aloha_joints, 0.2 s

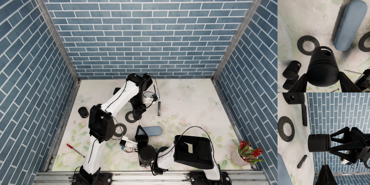R joints 79 119 44 76 72 -92, 233 55 141, 99 13 0, 0 1 100, 2. L joints -36 124 124 -91 0 35, 333 66 167, 0 1 -100, -95 -32 -1, 56. Camera -130 62 889, 64 0 -77, -1 -100 0
[-0.629, 2.157, 2.168, -1.582, -0.008, 0.613, 0.61, 1.386, 2.075, 0.775, 1.326, 1.250, -1.603, 0.02]

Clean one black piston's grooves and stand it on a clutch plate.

[-0.620, 2.194, 2.209, -1.602, -0.002, 0.860, 0.17, 1.361, 2.129, 0.881, 1.284, 1.359, -1.623, 0.00]
